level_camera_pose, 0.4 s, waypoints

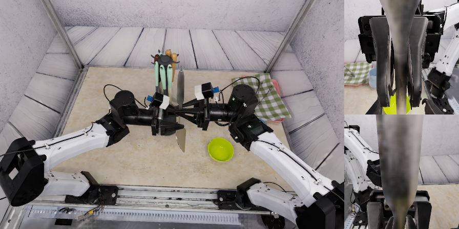R 30 479 336, -100 1 6, 6 2 100, 8. L 35 528 333, 100 1 -8, -8 -2 -100, 44. Camera 825, 1 83 56, 100 -2 0
R507620334400501506506502600008 L509632333600501492492498400044

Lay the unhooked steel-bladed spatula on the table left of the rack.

R508620334400502506506502600000 L509632333600501492492498400000
